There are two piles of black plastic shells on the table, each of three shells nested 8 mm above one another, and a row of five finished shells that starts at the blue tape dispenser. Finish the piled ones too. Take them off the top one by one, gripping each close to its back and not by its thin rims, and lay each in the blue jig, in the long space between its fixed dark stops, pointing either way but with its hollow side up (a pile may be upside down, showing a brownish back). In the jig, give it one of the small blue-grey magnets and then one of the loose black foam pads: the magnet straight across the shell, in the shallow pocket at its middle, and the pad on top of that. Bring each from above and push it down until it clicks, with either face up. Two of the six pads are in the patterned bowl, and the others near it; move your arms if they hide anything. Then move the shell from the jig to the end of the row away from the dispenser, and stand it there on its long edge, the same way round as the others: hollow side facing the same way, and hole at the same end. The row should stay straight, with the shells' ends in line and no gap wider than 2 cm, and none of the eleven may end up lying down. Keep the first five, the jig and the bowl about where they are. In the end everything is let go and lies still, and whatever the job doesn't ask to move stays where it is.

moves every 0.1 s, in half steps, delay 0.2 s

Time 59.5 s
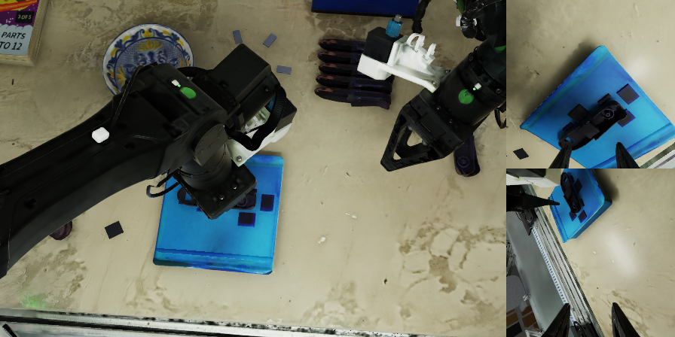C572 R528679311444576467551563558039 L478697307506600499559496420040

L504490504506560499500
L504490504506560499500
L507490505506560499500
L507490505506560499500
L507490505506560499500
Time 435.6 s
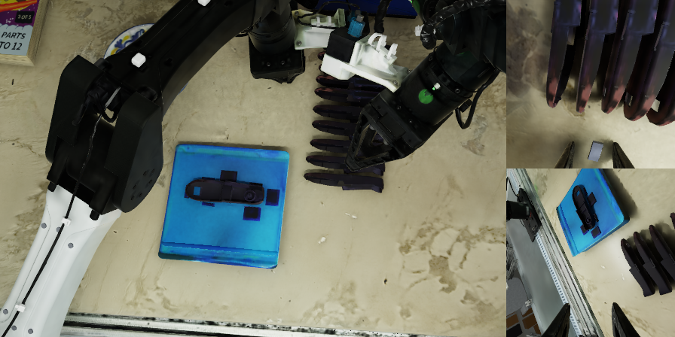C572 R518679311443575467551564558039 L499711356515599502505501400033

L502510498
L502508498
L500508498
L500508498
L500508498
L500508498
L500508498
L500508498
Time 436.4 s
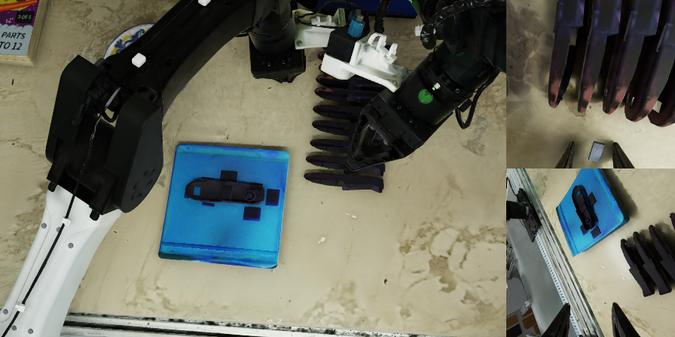C572 R518679312443576467551564558039 L499711356514599502506501400033

L500508498
L500508498498500500467
L500508498498500500467
L498508500498500500488
L496508500498498500492
L496508500498498500492
L498508500498498500492
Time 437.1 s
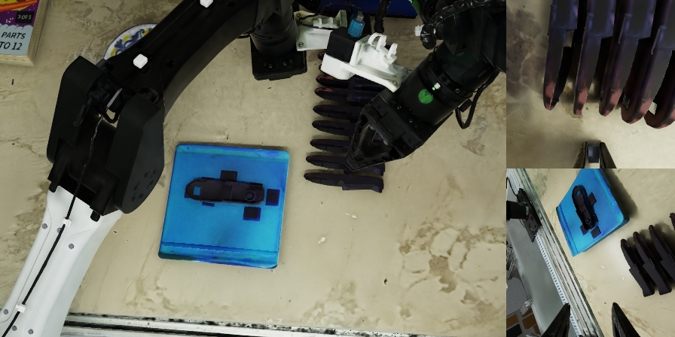C572 R518679312443576467551564558039 L500711355514599501506501400009

L498476504500500500492
L501442506504500498492
L501420506
L498414502
L488442485498492500492
L481476472494482503492
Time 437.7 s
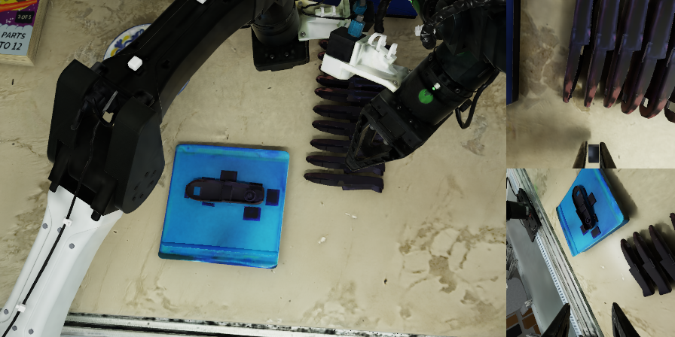C572 R518679312443576467551564558039 L501704357516599504506503400009

L471504449488468503492
L477488450496456498492
L488460459507450491492
L497444468515446488492
L497444472517442488492
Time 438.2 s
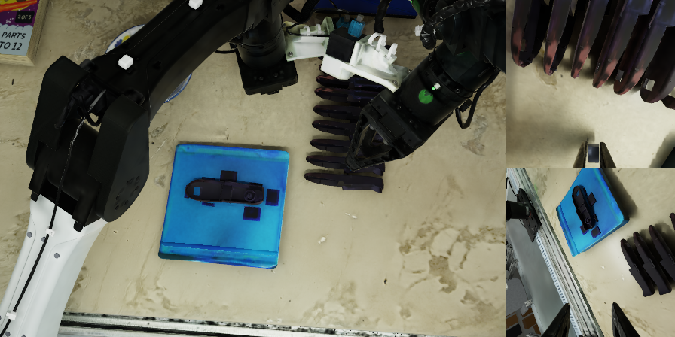C572 R518679312443576467551564558039 L493708345509599495524493403009

L495450470515440490492
L491456469511440491492
L489458467511440493492
L489456467511440493492
L486456465511440493492
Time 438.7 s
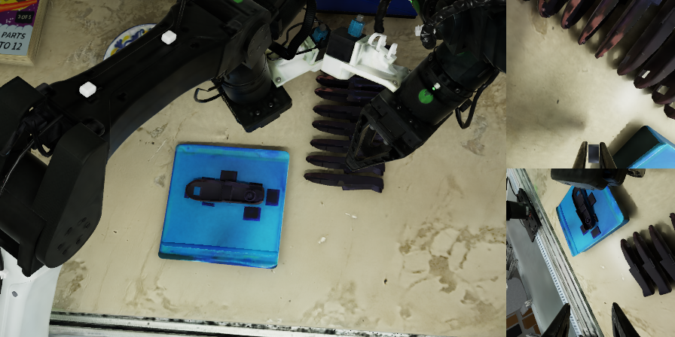C572 R518679312443576467551564558039 L490704335511599501552495415009

L486456463509438493492
L484458463509438493492
L482460462509438493492
L482462460510438495492
L480464460508438495492
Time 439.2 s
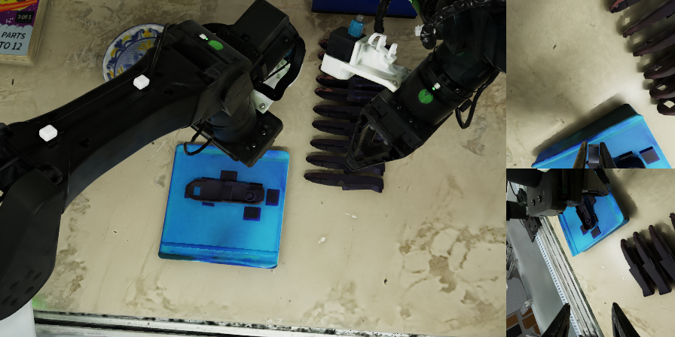C572 R518679312443576467551564558039 L486701323510599504578495438009

L482466464508440495492
L486470477508454495492
L486472483508460497492
L488472485510464497492
L486474483508466497492
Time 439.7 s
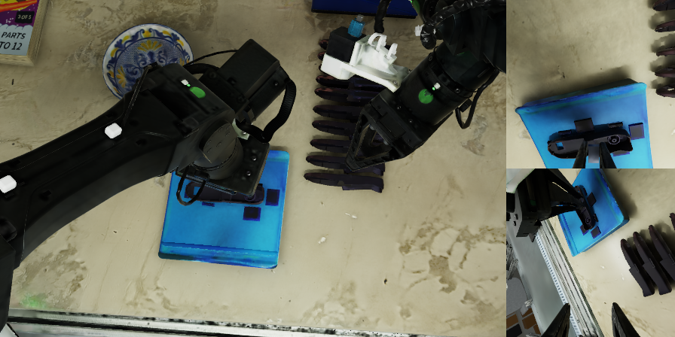C572 R518679312443576467551564558039 L482699313509599507594494466009

L488474485508472497492
L491474495508478497492
L494484501508486499492
L495492507508492499492
L497498506508496499492
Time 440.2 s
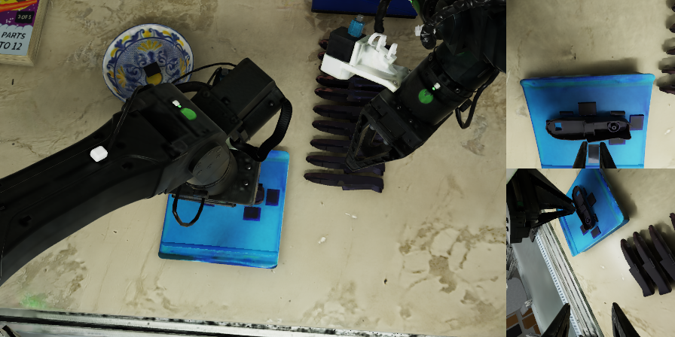C572 R518679312443576467551564558039 L480698309508599509598493482009

L497498510508498499492
L499496512510498499492
L501492512510498499492
L499490510508498501492
L499486510508500501492
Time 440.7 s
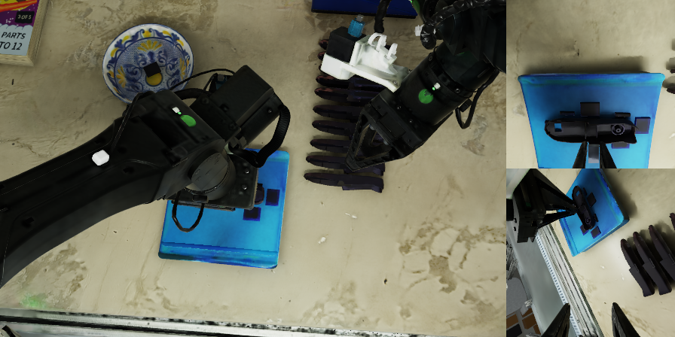C572 R518679312443576467551564558039 L480700308508599509599493485009

L499486510508500501492
L499486510508500501492
L499486508506500501492
L501486508506500499492
L501486508
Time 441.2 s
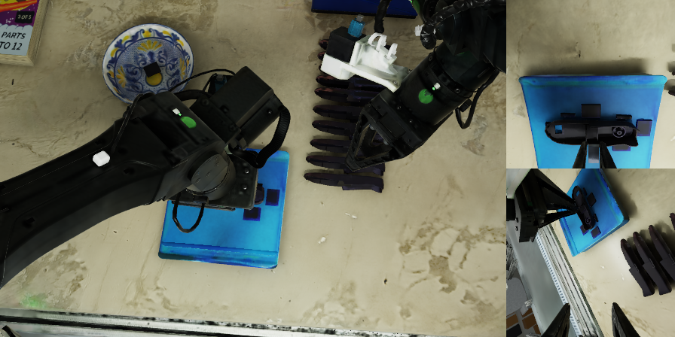C572 R518679312443576467551564558039 L480700309508599510599494485009

L503486508
L505488506
L504492504
L504496504
L502496502
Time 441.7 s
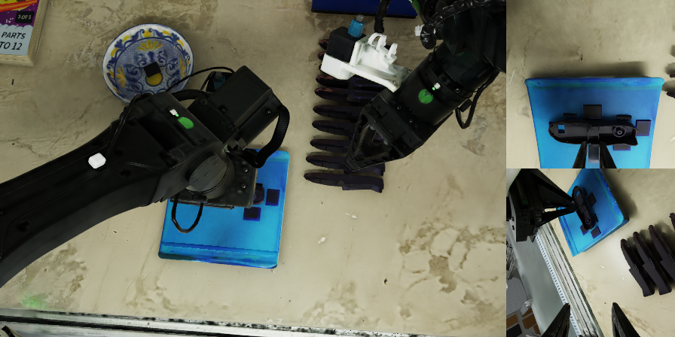C572 R518679312443576467551564558039 L479699309507599513599494485009

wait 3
L500504502
L499510506500498500492
L497512506
L497516506
L496520504500498502492
L494520503
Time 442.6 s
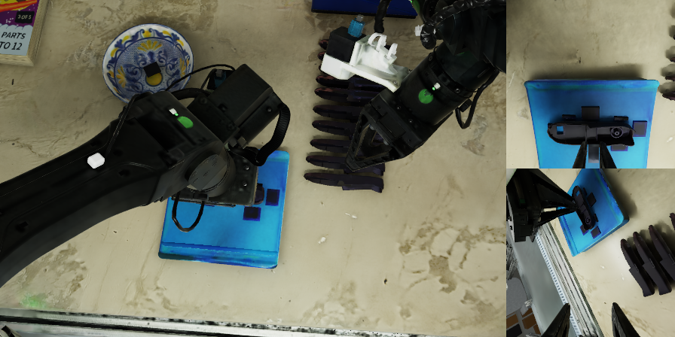C572 R518679312444576467551564558039 L480698310509599514599493485009

L492520501
L490522497496498504492
L489522495496498504492
L489522495496498504492
L487522495494498505492
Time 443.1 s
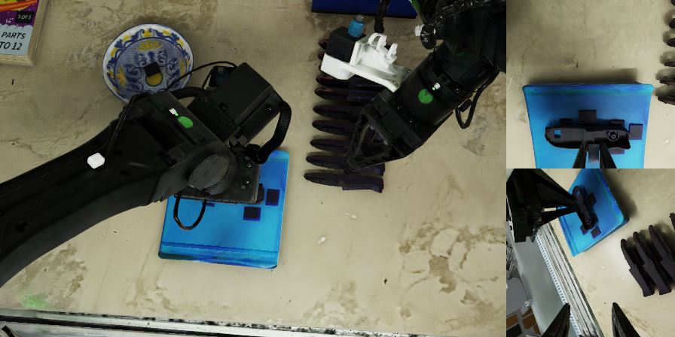C572 R518679312443576467551564558039 L481698311510598515599492485009

L487520495494498505492
L490518497496498504492
L492514497
L496510498
L498504500
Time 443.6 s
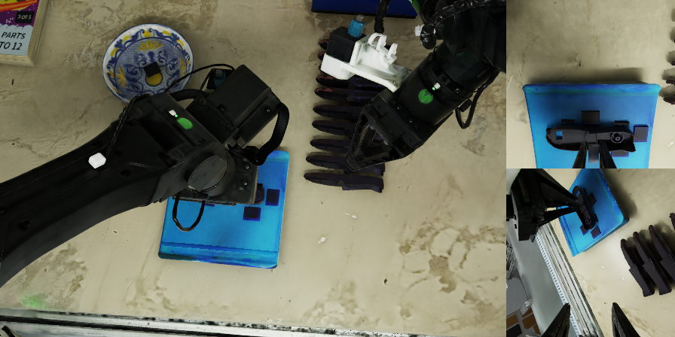C572 R518679312443576467551564558039 L480700310509599514599493486009

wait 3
L502504500
L502510500
L502514498
L504518498
L504512498
